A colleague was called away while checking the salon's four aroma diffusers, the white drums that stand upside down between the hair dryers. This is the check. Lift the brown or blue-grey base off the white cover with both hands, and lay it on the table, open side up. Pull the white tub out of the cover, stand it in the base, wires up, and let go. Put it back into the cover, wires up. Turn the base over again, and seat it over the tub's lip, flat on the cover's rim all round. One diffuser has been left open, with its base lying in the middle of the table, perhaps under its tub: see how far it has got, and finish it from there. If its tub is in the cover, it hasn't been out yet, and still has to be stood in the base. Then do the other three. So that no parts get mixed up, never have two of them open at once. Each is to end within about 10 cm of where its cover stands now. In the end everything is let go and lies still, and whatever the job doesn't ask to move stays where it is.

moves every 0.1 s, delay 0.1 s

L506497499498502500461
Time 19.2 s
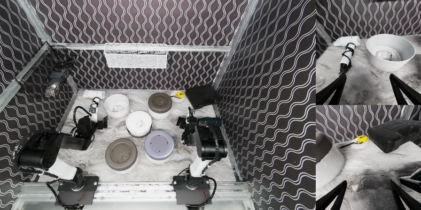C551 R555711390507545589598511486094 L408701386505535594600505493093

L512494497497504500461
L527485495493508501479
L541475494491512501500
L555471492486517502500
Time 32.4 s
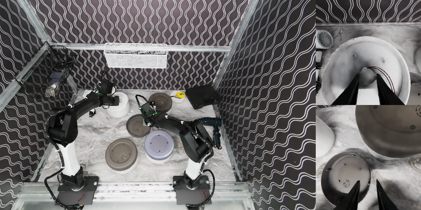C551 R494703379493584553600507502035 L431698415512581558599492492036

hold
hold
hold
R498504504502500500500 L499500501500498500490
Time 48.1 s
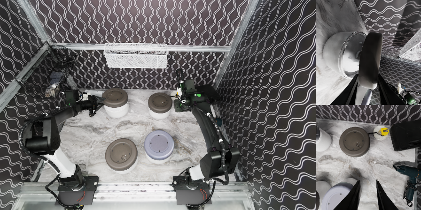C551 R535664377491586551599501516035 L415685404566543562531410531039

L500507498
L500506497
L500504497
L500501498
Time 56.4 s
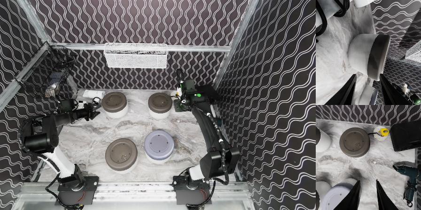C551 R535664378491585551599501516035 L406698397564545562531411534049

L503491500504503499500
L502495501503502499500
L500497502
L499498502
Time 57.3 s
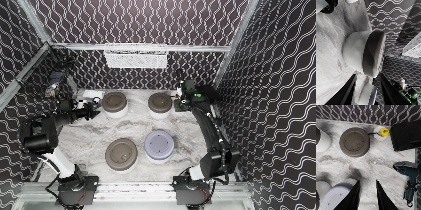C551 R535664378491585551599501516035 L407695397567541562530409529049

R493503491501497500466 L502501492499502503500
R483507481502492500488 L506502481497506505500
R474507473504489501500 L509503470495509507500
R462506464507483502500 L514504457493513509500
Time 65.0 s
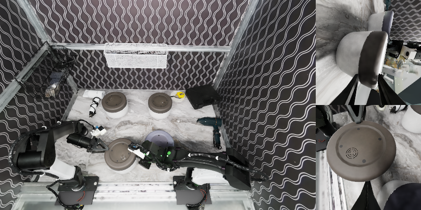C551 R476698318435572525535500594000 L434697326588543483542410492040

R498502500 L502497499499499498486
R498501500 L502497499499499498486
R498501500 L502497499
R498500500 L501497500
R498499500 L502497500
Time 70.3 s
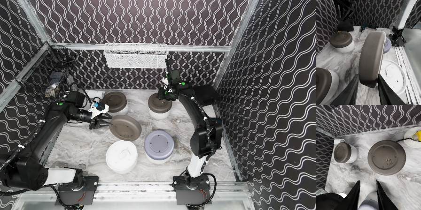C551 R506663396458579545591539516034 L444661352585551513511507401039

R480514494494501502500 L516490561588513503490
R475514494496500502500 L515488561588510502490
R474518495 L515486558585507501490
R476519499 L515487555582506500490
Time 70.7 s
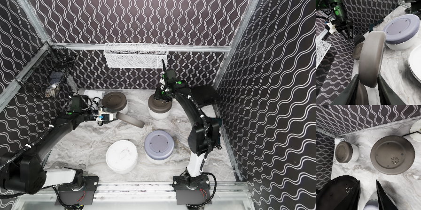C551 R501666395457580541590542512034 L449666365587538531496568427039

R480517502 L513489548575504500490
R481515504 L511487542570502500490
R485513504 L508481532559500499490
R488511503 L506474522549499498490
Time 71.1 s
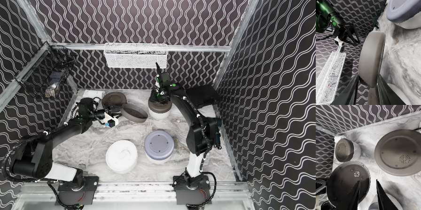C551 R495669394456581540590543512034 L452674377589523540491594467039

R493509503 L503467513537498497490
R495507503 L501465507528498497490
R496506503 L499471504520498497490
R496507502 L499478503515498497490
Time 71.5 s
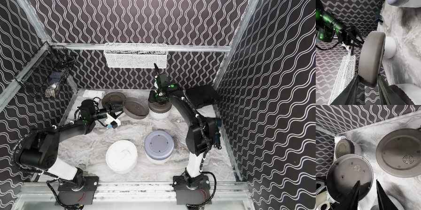C551 R494670394456580541590543511034 L453671381590512543490599493039

R496507502 L499481502512498497490
R496507502 L499482502511498498490
R497506501 L499485502509498498490
R498504500 L499487502508498498490
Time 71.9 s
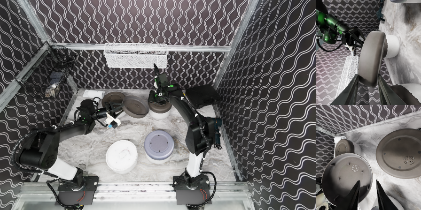C551 R493671394457580541590543511034 L453670381590509544491600497039

L499488501507498498490
L499489501506499498490
L500491501504499499490
L500494500
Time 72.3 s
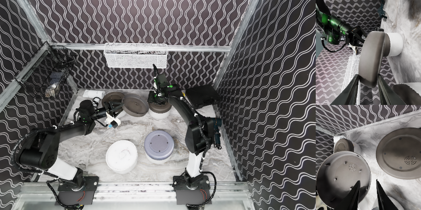C551 R493672394457581540590542511034 L453667381589505545492600504039

L500497500
L500498499
L500498499
L500498499
hold
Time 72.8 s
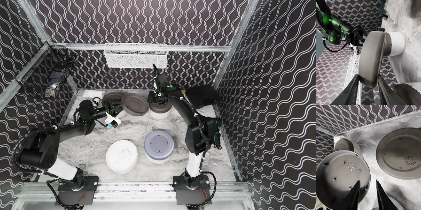C551 R493672394457581540590542511034 L453667381589505546492600504039

hold
hold
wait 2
R499504500
R497508499
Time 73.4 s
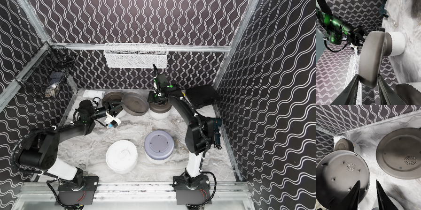C551 R493672394457581540590542511034 L453666381589505546492600505039

R494515499501500500500
R492518499
R491518500503501500500
R490515502505501501500
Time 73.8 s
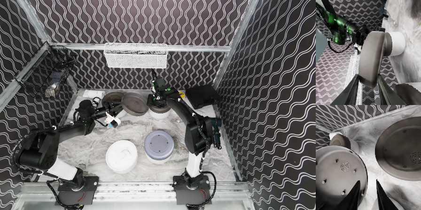C551 R491679392458582538590541511034 L453666381589505546492600505039

R492509504506501501500
R494503505506501501500
R496495507506501502500
R498492506505501502500
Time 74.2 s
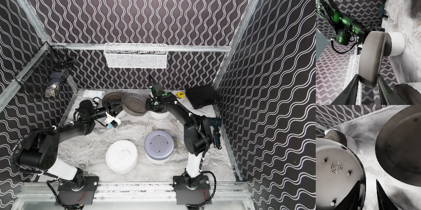C551 R489686392459582539591540511034 L453667381589505546492600504039

R500491505503501501466
R500491503503501501466
R503493502502501500488 L499498501
R500493499502497500500 L495498504
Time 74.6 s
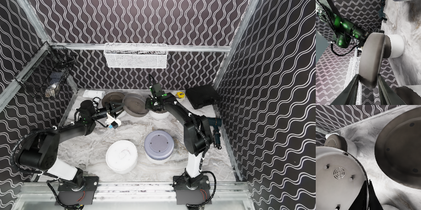C551 R489686393460581542591541509005 L455667380590506543492600504039

R500493499502497500500 L496498504
R500493499502497500500 L496498504
R500493499502497500497 L496498504
R500493499502497500497 L496498504
R500494499502497500497 L496498504
R499494498501497500497 L497498504
R499495498501497500497 L497499503499498499518
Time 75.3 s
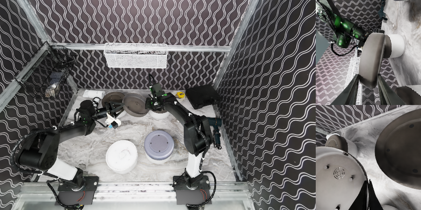C551 R489685394459581543591541509005 L455667380590505543492600505039

R499497497 L497500504498498499518
R500498497 L497501502499499500513
R499497502499504503497 L505503493499504502500
R499496504500506504497 L500500487499505502500
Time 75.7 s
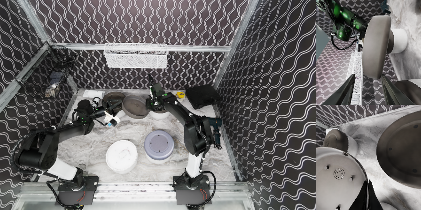C551 R489685392459582540591538517005 L451665383587503549494600504055

R498496505500506504497 L494497482499506502500
R499496505500506502497 L487496477498506502500
R499498504501504501497 L485501472494507502500
R499498500502504495497 L491513466483505500500
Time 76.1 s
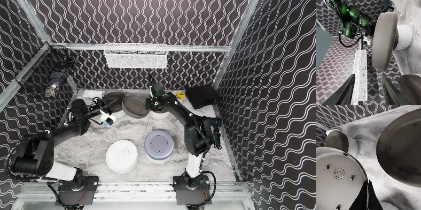C551 R489685392458582540591540513005 L445658381586500552495599509055

R499499496504503489497 L498522463473504497500
R499500489505501482497 L508533458460501493500
R501500485505501477497 L512540458450497491500
R505505484507501475497 L514548455439492490500
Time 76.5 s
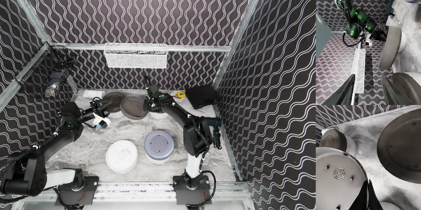C551 R487685390466584543594531513005 L441656372584504554501600492055

R508510486508501474497 L516554452431489490500
R511522490508502477497 L514562448425485492500
R513533492508502480497 L512569445420482495500
R513541497507502487497 L510569442421479501500
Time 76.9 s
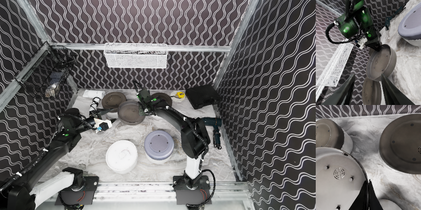C551 R485688385481585549598512516005 L446662359579523557518580443055

R509541504508501493497 L508563439424477506500
R504535509509501498497 L505558438432477512500
R500530512510500500497 L501557437439477517500
R498523512509500501497 L497555440449478522500
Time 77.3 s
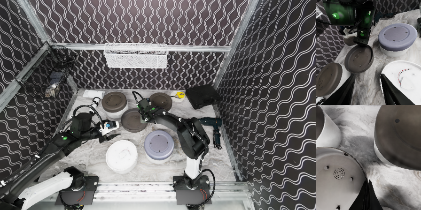C551 R488701382487585552599506515005 L452673343569557545534529410055

R499520511507500500497 L495550443457480526500
R500515509505500498497 L492542451468484526500
R502513506503501497497 L490535457476487525500
R504514504501501495497 L489526467484491520500
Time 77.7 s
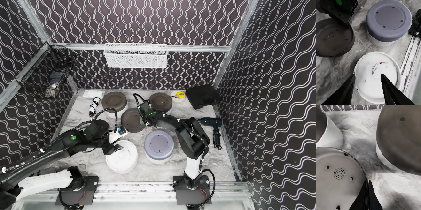C551 R486704385483580557598510516005 L454684329549582528548502412055

R506516501500501494497 L490520474489495516500
R507517500499500494497 L490514481493499512500
R506517500499500494497 L492511485494502509500
R506516499498500494497 L494509486495505507500
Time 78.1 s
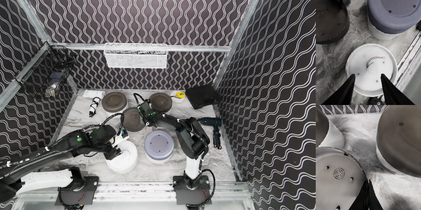C551 R486704385483579559598509515005 L453688325538589526557500418055

R505512499499500496497 L495508487495506506500
R503506499 L496508486496507506500
L496508486496508506500
R499498501 L497507488496507506500
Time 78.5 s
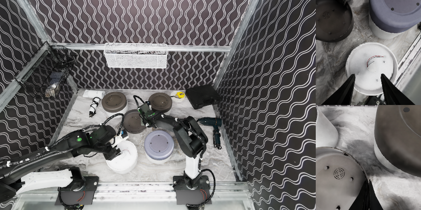C551 R488708385487581557599505515005 L452689324536590525558500419055

R499498501 L498505491497506504500
R499498501 L499502494498504502500
L500500496499503500500
L501500498
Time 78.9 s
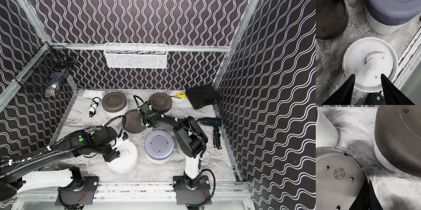C551 R488708385487581558599505516005 L451690321532592521554500416055

hold
hold
hold
hold
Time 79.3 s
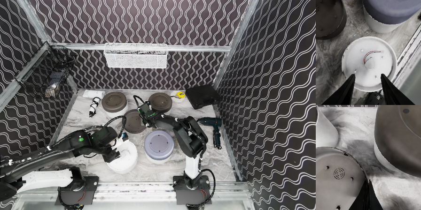C551 R488708385487581558599505516005 L451690321533592520554499416055

R500503500499500500497 L503502501501500498500
R500507499 L504505502502500497500
R501516498498500498497 L507511502503500495500
R503525496497500497497 L508518502503500495500
R505533494495500495497 L508522502502499497500
R507536493495500494497 L508521504
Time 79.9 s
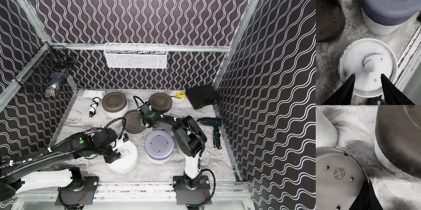C551 R487711385487581557599504515005 L453693321536591522552499415055

R506530494496500495497 L506520504500498501500
R505523496498500496497 L502521504498498504500
R504514497 L500521502497497506500
R503508498 L498521501497497506500
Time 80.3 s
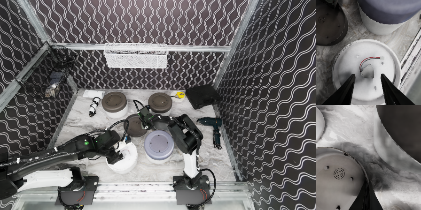C551 R489719384491584554599501515005 L455698321536591521551499414055

R502506498499500499531 L497517501497497505500
R503506497499500498531 L496515501498497504500
R504501496498500498521 L496512501498497503500
R505496495497500497500 L496510501499497502500
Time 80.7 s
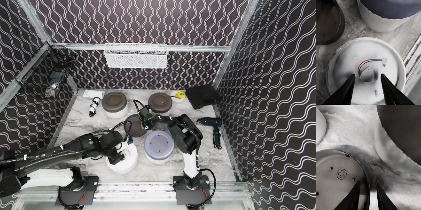C551 R488718385490583555599502515034 L455701321533593519551499414055

R505484494497500497500 L495509501499497502500
R504474495498500497500 L495509501499497502500
R503466496 L495509501499497502500
R503467496 L495509500499497502500
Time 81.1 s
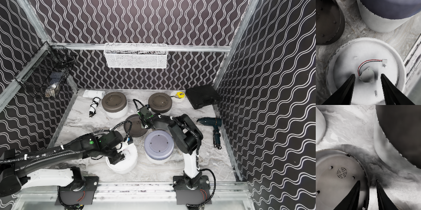C551 R488716384491584554599501515035 L455701321533593519551499414055

R504472495 L496508500499498502500
R506478494498500498500 L497505501
R506482493497500497500 L499502501
R505482494
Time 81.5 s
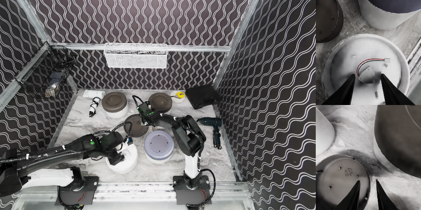C551 R488709385490583554599501515035 L455703321531593518552499415055

R504481495
R504481495
R505482494
R504483495
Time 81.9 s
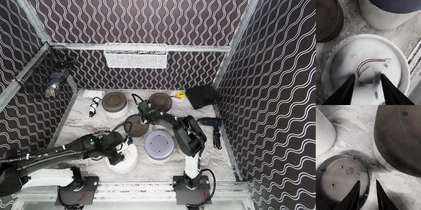C551 R488706385491584553599500515035 L455703321531593518553499415055

R504485495
R503487496
R503488495
R503489496
